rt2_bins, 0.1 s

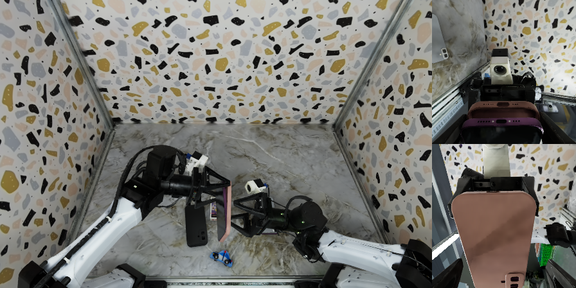R 143 4 284, 6 98 21, -4 21 -98, 92. L 201 39 299, 3 -97 -26, 1 -26 97, 74. Camera -138 62 889, 65 -1 -76, 0 -100 1

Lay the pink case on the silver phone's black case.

0 128 128 128 128 128 128 1 128 128 128 128 128 128 80
